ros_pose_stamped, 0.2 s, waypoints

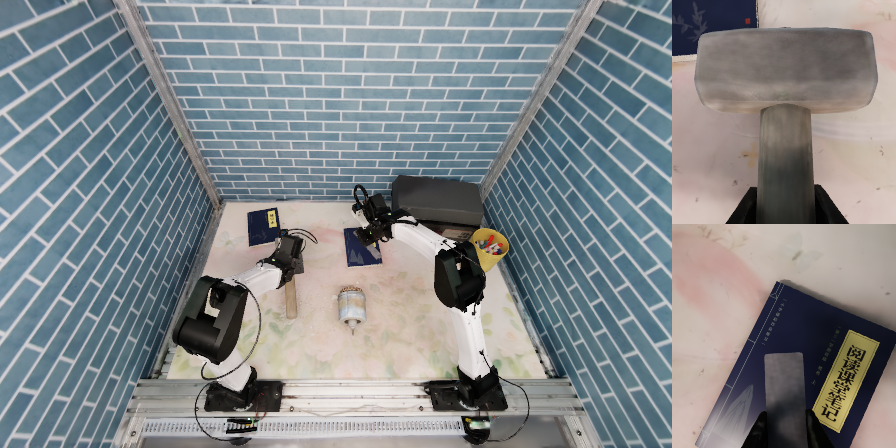R 494 -46 81, 41 27 -87, 54 -84 0, 24. L 395 218 70, 63 9 -77, 15 -99 1, 29. Camera -119 65 897, 64 -1 -77, -1 -100 1
right_pose: {position: {x: 0.4935, y: -0.0465, z: 0.0812}, orientation: {x: -0.928, y: -0.273, z: -0.244, w: 0.072}}
right_gripper: {position: 0.0237}
left_pose: {position: {x: 0.3947, y: 0.2180, z: 0.0696}, orientation: {x: -0.938, y: -0.073, z: -0.339, w: 0.022}}
left_gripper: {position: 0.0294}

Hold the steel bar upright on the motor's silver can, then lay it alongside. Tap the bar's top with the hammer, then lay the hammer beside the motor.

right_pose: {position: {x: 0.4830, y: -0.0429, z: 0.0902}, orientation: {x: -0.951, y: -0.190, z: -0.200, w: 0.138}}
right_gripper: {position: 0.0000}
left_pose: {position: {x: 0.3864, y: 0.2131, z: 0.0774}, orientation: {x: -0.926, y: -0.123, z: -0.347, w: -0.080}}
left_gripper: {position: 0.0000}
